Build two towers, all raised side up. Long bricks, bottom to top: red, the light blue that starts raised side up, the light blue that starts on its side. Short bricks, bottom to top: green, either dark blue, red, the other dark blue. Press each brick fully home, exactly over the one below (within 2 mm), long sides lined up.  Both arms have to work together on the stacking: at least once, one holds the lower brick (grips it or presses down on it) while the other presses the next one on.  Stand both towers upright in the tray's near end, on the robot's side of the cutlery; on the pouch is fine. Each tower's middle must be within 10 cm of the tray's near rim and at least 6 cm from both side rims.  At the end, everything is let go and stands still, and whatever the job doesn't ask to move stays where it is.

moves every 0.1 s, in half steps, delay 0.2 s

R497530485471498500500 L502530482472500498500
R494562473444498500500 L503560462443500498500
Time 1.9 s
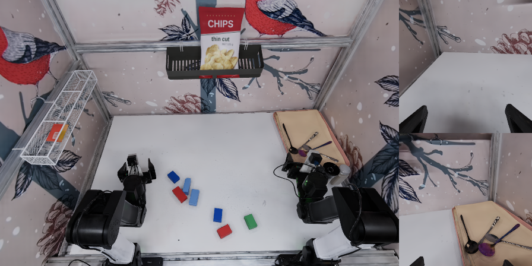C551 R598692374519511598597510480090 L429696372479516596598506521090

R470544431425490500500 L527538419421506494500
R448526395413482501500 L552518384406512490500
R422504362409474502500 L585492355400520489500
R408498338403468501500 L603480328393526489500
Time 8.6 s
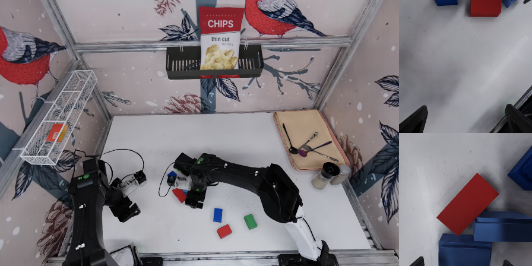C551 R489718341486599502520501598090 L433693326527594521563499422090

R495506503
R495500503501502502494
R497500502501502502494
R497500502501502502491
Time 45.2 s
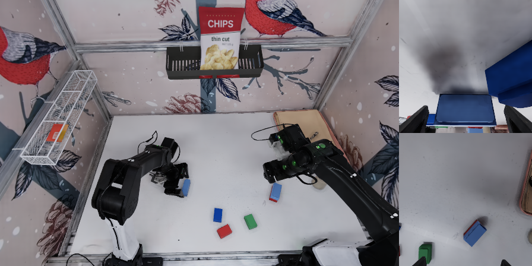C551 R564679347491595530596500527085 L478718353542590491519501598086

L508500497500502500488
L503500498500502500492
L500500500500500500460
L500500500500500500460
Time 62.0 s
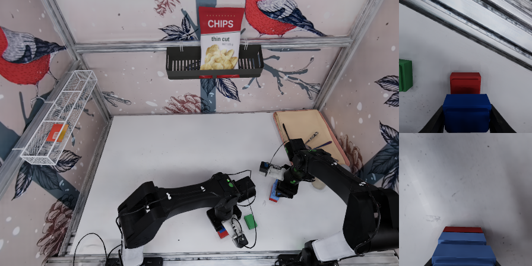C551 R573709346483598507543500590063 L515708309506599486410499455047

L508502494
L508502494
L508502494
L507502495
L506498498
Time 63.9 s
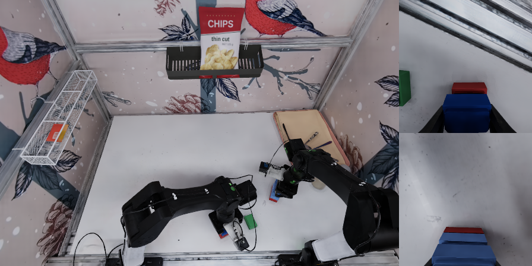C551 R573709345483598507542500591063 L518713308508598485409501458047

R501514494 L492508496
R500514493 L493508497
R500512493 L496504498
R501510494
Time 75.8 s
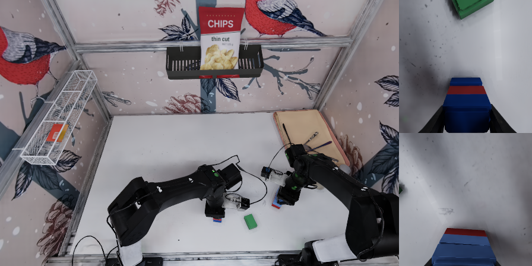C551 R574711338485599501549506587063 L511710323514599496485499401047

R516538467482500491490 L497512499
R515540465479500490490 L497512499
R516542463479500490490 L497512499
R516542463479500490490 L497512499
R516540463479500490490 L497512499
R516542463479500490490 L497512499
R516542463479500490490 L497512499
R516540463479500490490 L497512499
R516540463479500490490 L496512498
R516540463479500490490 L494512499
R516540463479500490490 L494512499
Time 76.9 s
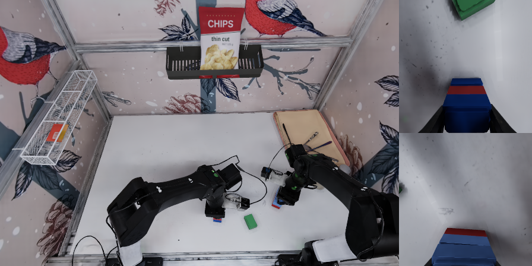C551 R574711338485599501549506587063 L511710323515599497485499401047

R516540463479500490490 L494512499
R511514478489504495490 L499512484494502502490
R506488491500506500490 L502512472488504501490
R505478497503506501490 L504510463486506500490
R504466499504506502490 L506510455480506499490
R500476500504504502490 L503514454478506500490
R499486503 L498518455480506502490
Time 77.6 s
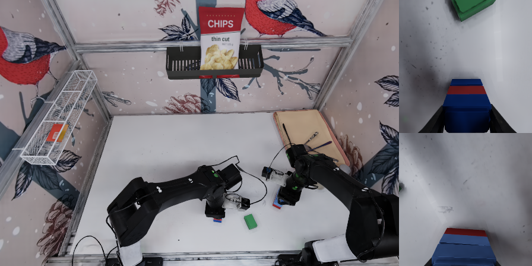C551 R575710338486599501550506587063 L512710323516599496485499401047

R498490504 L487530467484504509490
R498492504 L479540476487502513490
R498494504 L471550486492500520490
R497496502 L462556494496498522490
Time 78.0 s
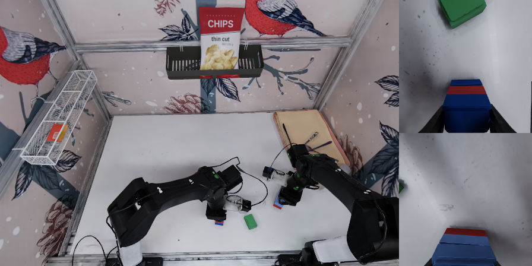C551 R576710337486599502550506586063 L513710321518598493483496402047

R497496502 L448568495496498529490
R498496501 L433582495494496538490
R497494502 L430584490493498539490
R497494502 L432584489493498539490
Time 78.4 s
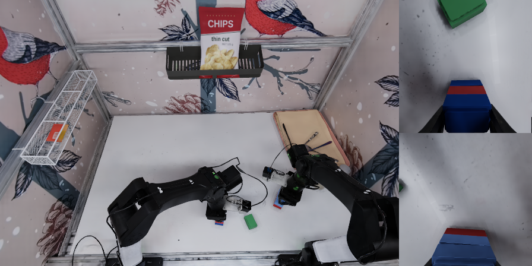C551 R576710338486599502550505586063 L513711321518598493483496402047

R497494502 L432580489493498539490
R498494501 L433578488494498538490
R498496501 L434576489494498538490
L433576490494498538490
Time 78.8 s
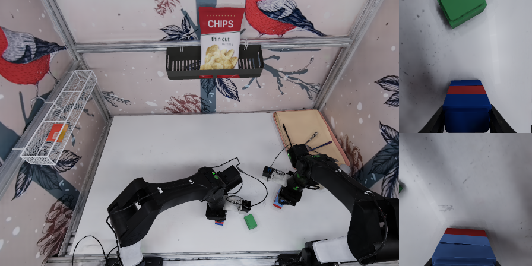C551 R576709338486599503551505586063 L513711321518598493483496402047

L434576489494498538490
L434576489494498538490
L434576489494498538490
L434576489494498538490
R498496501500504500490 L454554493499498527490
R501492502500508500490 L473530496506498515490
R501492502500508500490 L486520500508498509490
R501492502 L495510503511496505490
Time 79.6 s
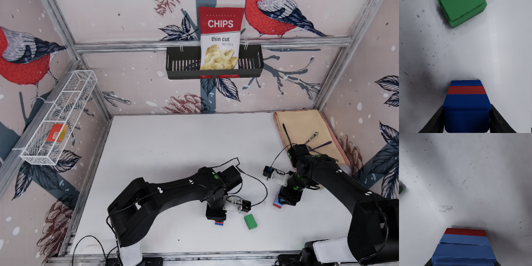C551 R576709338485599503552505585063 L513711320518598493483496402047

R500498500 L492514503506496505490
R501504497497502499490 L488514501503496508490
R501504497 L488514503503496508490
R501504497 L488514503503496508490
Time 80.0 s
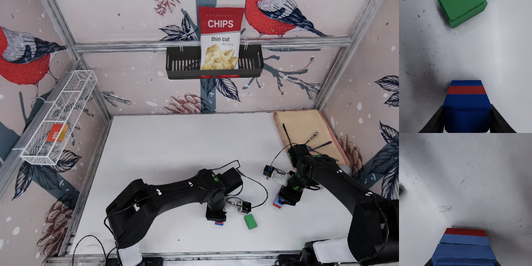C551 R576709338485599504554505584063 L513711320518598496483499401047

L488514503502496506490
R501504497 L488514501500496507490
L488514501500496507490
L488514501500496507490
L489514502500496507490
L488514503502496506490
L488516503503496508490
L488516503503496508490
L488514503500496507490
L489514502500496507490
L488514501500496507490
L489514502500496507490
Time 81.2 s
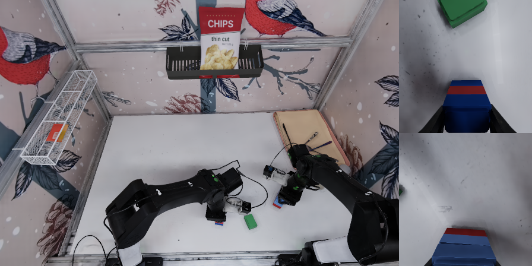C551 R576709338485599503555506584063 L513711320518598496483499401047

R501506494 L488514503501496509490
R502512492497498499490 L488516503501496509490
R504516488496500498490 L488514503501496509490
R506516491496500498490 L489514502500496507490
R506516491495500496490 L488514501500496507490
R508520487494498495490 L489514502500496507490
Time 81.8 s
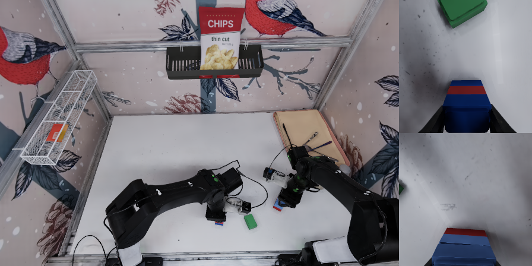C551 R576711336486599501555507583063 L513711320518598496483499401047

R511528480490498492490 L489514502500496507490
R515536473486498490490 L488514503501496509490
R516538470484500491490 L488516503501496509490
R517540469483500490490 L488514503503496508490
R517540469483500490490 L489514502500496507490
R517540469483498490490 L489514502500496507490
R516538470484498491490 L488514501500496507490
R516538470484498491490 L489514502500496507490
R516538470484500491490 L489514502500496507490
R516538470484500491490 L488514503501496509490
R514536471484500491490 L488514503503496508490
R515536473486500490490 L488514503503496508490
R510514483494502495490 L489514502500496507490
R504490495502506499490 L488514501500496507490
R502478496503506501490 L489514502500496507490
R502462499503506501490 L489514502500496507490
R503460501 L489514502500496507490
R501460509507504500490 L488514503501496509490
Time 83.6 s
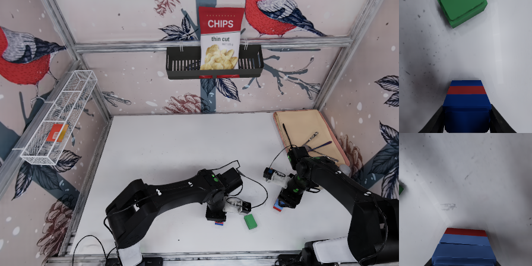C551 R576711335486599500556508583063 L513711320518598496483499401047

R502470511508502502490 L488514503503496508490
R504478509508502502490 L488514503503496508490
R503484512508500502490 L489514502500496507490
R501488512508500502490 L488514501500496507490
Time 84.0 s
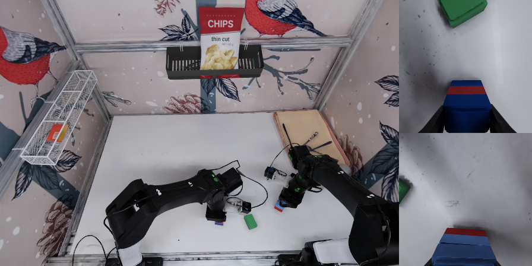C551 R576708334486599499557509582063 L513711320518598496483499401047

R499492513508500502490 L488514501500496507490
R499496513508500502490 L489514502500496507490
R499496513508500502490 L488514503500496507490
R500496510508500502490 L488514503500496507490
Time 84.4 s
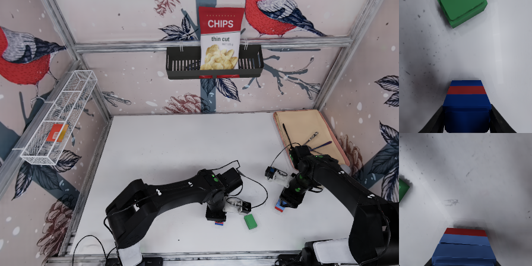C551 R576708334486599499558509581063 L513711320518598496483499401047

R500496510507500500490 L488514503503496508490
R500494510507498500490 L488514501503496508490
R500492510507498500490 L488514503500496507490
R500492510506498501490 L489514502500496507490
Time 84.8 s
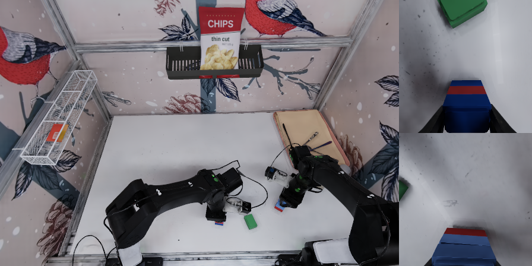C551 R576708334486599500558508581063 L513711320518598496483499401047

R498492508506500501490 L488514501500496507490
R500492507 L489514502500496507490
R500494507 L488514503500496507490
R499494506 L488514503501496509490
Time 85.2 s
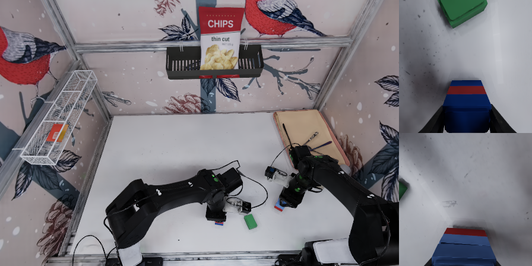C551 R576708335486599501558508581063 L513711320518598496483500401047

R499496503 L488514503503496508490
L488514503500496507490
L489514502500496507490
L488514501500496507490
R499506496498500501490 L488514501500496507490
R500514490496498501490 L488514503500496507490
R503520486493498497490 L488514503501496509490
R505526479491498497490 L488514503501496509490
R507528475488500496490 L488514503501496509490
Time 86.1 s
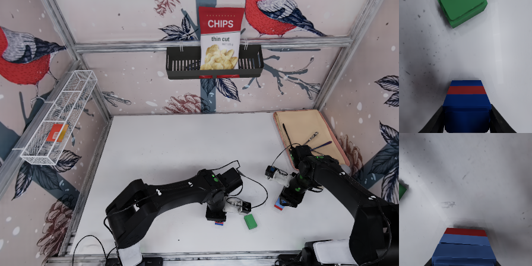C551 R576708335485599502558507581063 L513711320518598496483500401047

R507530475487500495490 L489514502500496507490
R511532473485500493490 L488514501500496507490
R515538468482500491490 L488514501500496507490
R515538468482498491490 L488516503500496507490
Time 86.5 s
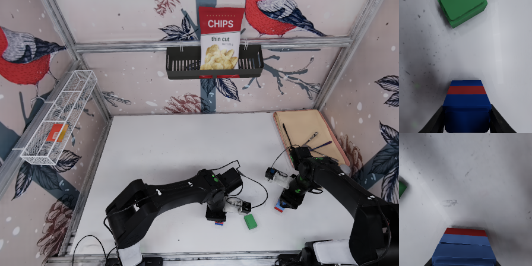C551 R577709334485599501558508581063 L513711320518598496483500401047

R515532473484498491490 L488514503500496507490
R514532474484500491490 L488514503501496509490
R514532474484500491490 L488514501501496509490
R514532474484500491490 L488514503502496506490
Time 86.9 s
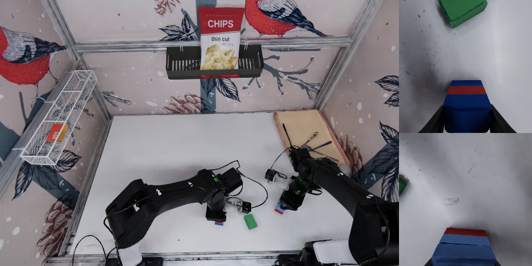C551 R577711333486599499558509581063 L513711320518598496483500401047

R514532474484500491490 L489514502500496507490
R514532474484500491490 L488514501500496507490
R514532474484500491490 L488514503500496507490
R514532474484500491490 L488514503501496509490
R514532474484500491490 L488516503501496509490
R508522483495500496490 L488514503500496507490
R500514490504500502490 L489514502500496507490
R503520486502500499490 L489514502500496507490
R506526481496500498490 L489514502501496509490
R508530480491500494490 L488514503501496509490
R509534477488500493490 L488514503500496507490
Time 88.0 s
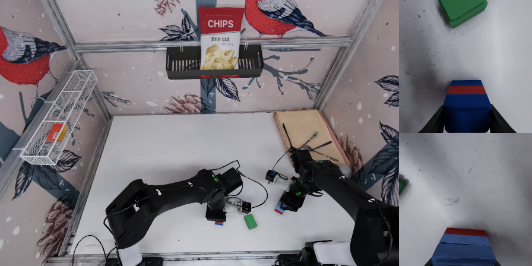C551 R577711333485599502558507581063 L513711320518598496483500401047

R514544464482500491490 L489514502500496507490
R519556453477500487490 L489514502500496507490
R519558450475500488490 L488514503501496509490
R521560449474498486490 L488514503501496509490
R519556450475498488490 L488514503500496507490
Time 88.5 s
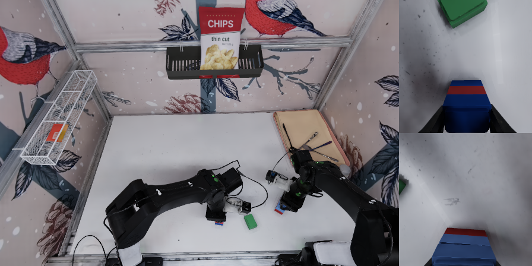C551 R577711332485599502558507581063 L513711320518598496483500401047

R519554450475500488490 L488514503500496507490
R519554450475500488490 L489514502500496507490
R519552453475500488490 L488514501501496509490
R519552453475500488490 L488514503501496509490
R519552453475500488490 L488514503500496507490
R519554450475500488490 L489514502500496507490
R519554450475500488490 L488514501500496507490
R511528470487502495490 L487516502501496509490
R504502492499504498490 L488514503501496509490
R504492495500506500490 L488514503500496507490
R503478498502506499490 L489514502500496507490
R502476499 L488514501500496507490
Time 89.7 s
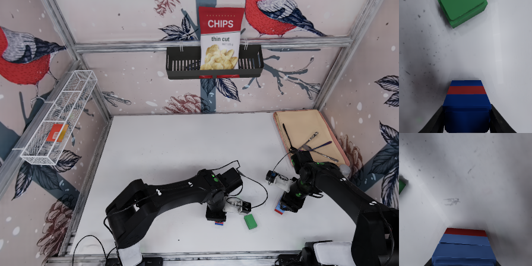C551 R577711332485599503558506581063 L513711320518598496483500401047

R501478497 L487516502501496509490
R501490494 L488516503501496509490
R503500491494502499490 L488514503500496507490
R502506492 L489514502500496507490
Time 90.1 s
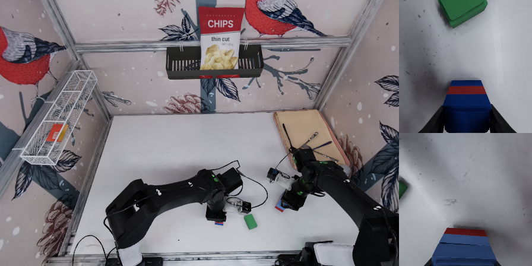C551 R577708333485599506559504581063 L513711320518598496483500401047

R503508493 L489514502500496507490
R501512494 L488514503501496509490
R501516494 L488514503501496509490
R501516494 L488514503500496507490
R503516493 L489514502500496507490
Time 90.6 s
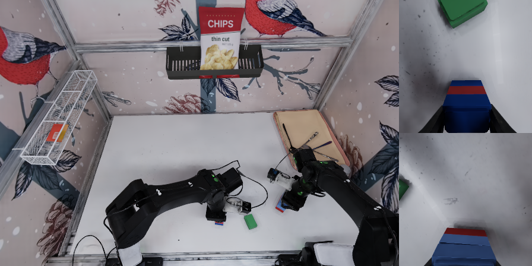C551 R577707333485599506559504581063 L513711320518598496483500401047

R502516492 L488516503500496507490
R503516491494502499490 L488514503501496509490
R502516489494502499490 L488514503501496509490
R502516489494502499490 L489514502500496507490
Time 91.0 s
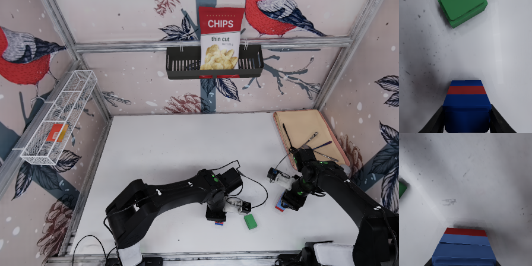C551 R577708334485599507559504581063 L513711320518598496483500401047

R502512492494502499490 L489514502500496507490
R499508496 L488514501500496507490
R501506497 L488514503501496509490
R501504497 L488516503501496509490
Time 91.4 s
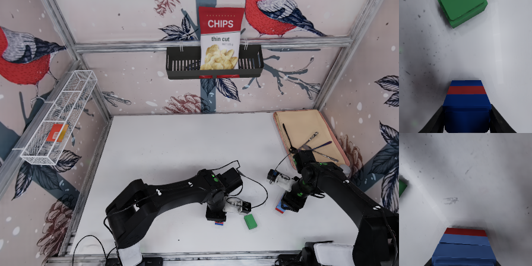C551 R577709332485599505559505580063 L513711320518598496483500401047

L488514503500496507490
L487514502500496507490
L488514501500496507490
R501506494497500499490 L488514501501496509490
R502512489494500499490 L488514503501496509490
R504518485491500497490 L488514503500496507490
R505518487491500497490 L488514501500496507490
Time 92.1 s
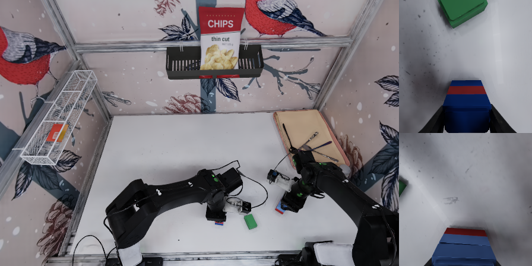C551 R577710332485599504560506580063 L513711320518598496483500401047

R508516487492500496490 L487514502500496507490
R509522484491500494490 L488516503501496509490
R512532472484500491490 L488516503501496509490
R519544460479500488490 L488514503500496507490
R519546458478500489490 L488514501500496507490
R518544456478500489490 L488514501500496507490
R519540460480500489490 L488514503501496509490
R517540461480500489490 L488516503501496509490
R517538461480500489490 L488514503500496507490
R517538461480500489490 L488514501500496507490
R517538461480500489490 L488514501500496507490
R517538461480500489490 L487516502501496509490
R517538461480500489490 L488514503501496509490
R517538461480500489490 L488514503500496507490
R511514478491502494490 L487516502500496507490
R507488493502504499490 L488514501500496507490
R504478492502506499490 L488514501501498509490
R504472492500506500490 L488514503501496509490
R504480495 L488514503500496507490
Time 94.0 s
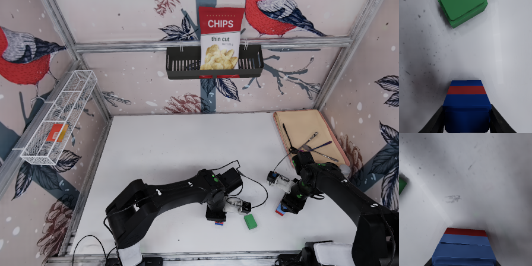C551 R578711331485599503560507579063 L513711320518598496483500401047

R504488502 L487514502500496507490
R503490505 L487514502500496507490
R503490505 L487514502501496509490
R503492505 L488514503501496509490
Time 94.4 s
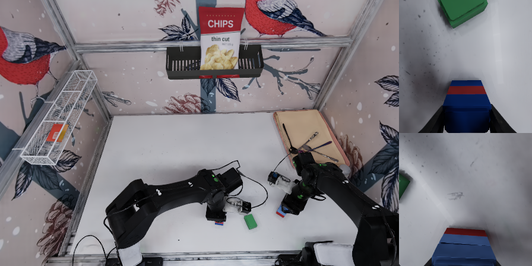C551 R578710329485599501562509578063 L513711320518598496483500401047

R502496503 L488514503500496507490
R502496503 L488514501500496507490
R502496503 L489514502500496507490
R504496502 L488514503501496509490
R503496501 L488514503501496509490
R503496501 L488514503500496507490
R503496501 L487514502500496507490
R503496501 L488514501500496507490
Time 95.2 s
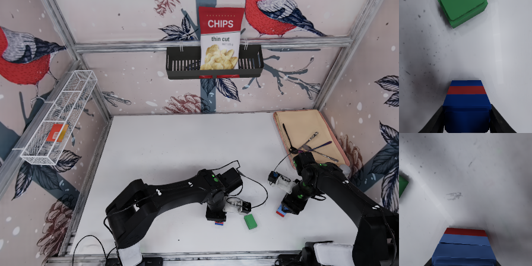C551 R578710330485599502562508578063 L513711320518598496483500401047

L488514501501498509490
L488514503501496509490
L488514503500496507490
L487514502500496507490
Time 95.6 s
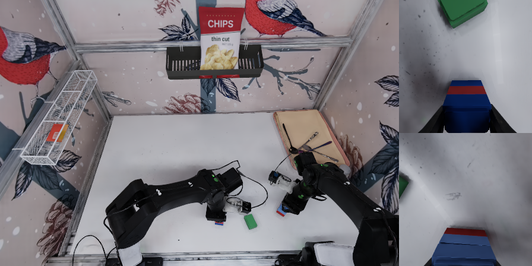C551 R578710330485599503563507578063 L513711320518598496483500401047

R498496501500502500490 L488514501500496507490
R497490502503506501490 L487514502501496509490
R497492502 L488514503501496509490
R497492502 L488514503500496507490
R499500498497502499490 L488514501500496507490
R499506496 L488514501500496507490
R499506496 L488514503501496509490
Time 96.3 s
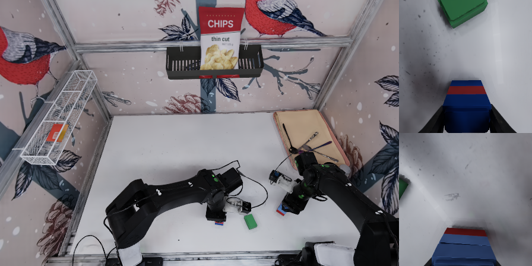C551 R578709330485599505564506577063 L513711320518598496483500401047

R499506496 L488514503501496509490
R498504497 L488514503500496507490
R499504498 L487514502500496507490
R497504499 L488514501500496507490
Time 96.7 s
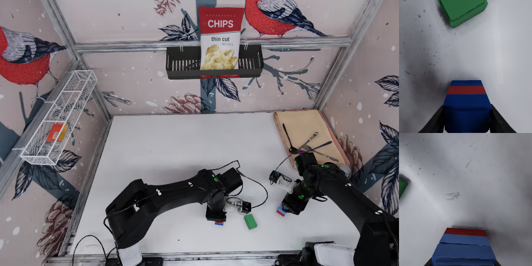C551 R578709330485599504564506576063 L513711320518598496483500401047

R499504498 L487514502501496509490
R497504499 L488516503501496509490
R499504498 L488514503500496507490
L487514502500496507490
L488514501500496507490
L488514501501498509490
L488514503501496509490
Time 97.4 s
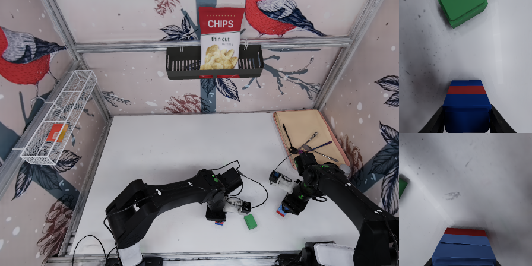C551 R578710330485599504565507576063 L513711320518598496483500401047

L487516502500496507490
R498494528514500503490 L487514502500496507490
R496486558527500504490 L488514501500496507490
R495480574535500505490 L488514503501496509490
R494474579538500506490 L488514503501496509490
R494476565529498504490 L487514502500496507490
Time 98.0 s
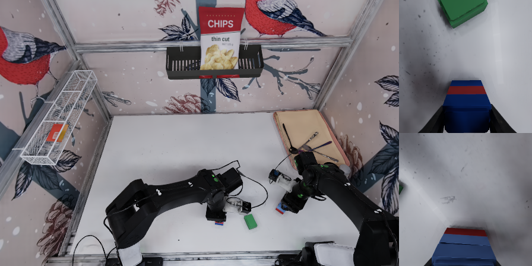C551 R578709333485598509565503576063 L513711320518598496483500401047

R494480548522498504490 L488514501500496507490
R499494516507498503490 L488514501500496507490
R502508489494500499490 L488514503501496509490
R506520455479500498490 L488514503501496509490
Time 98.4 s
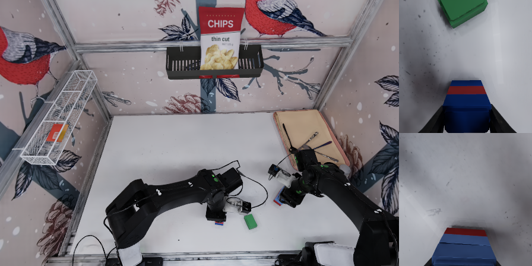C551 R578709339484597519565496576063 L513711320518598496483500401047

R510532426465500495490 L488514503500496507490
R518542405456500492490 L487514502500496507490
R524548397450500488490 L487514502500496507490
R523546402453500488490 L488514501501498509490
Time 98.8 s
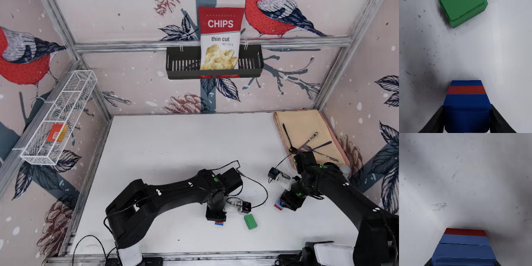C551 R578711335485598512565500576063 L513711320518598496483500401047

R520546399453500488490 L487514502501496509490
R519538404456500489490 L488516503500496507490
R520538406456500489490 L487514502500496507490
R520538406456500489490 L487514502500496507490
R520536406456500489490 L487514502501498509490
R520536406456500489490 L487514502501496509490
R520538406456500489490 L488514503501496509490
R520536406456500489490 L487514502500496507490
R520536406456500489490 L488514501500496507490
R514526435467500494490 L488514501500496507490
R508514463476500497490 L487514502500496507490
R504510478481500501490 L487514502500496507490
R500504493488500503490 L488514503501496509490
R503482483484504501490 L481488496497488514490
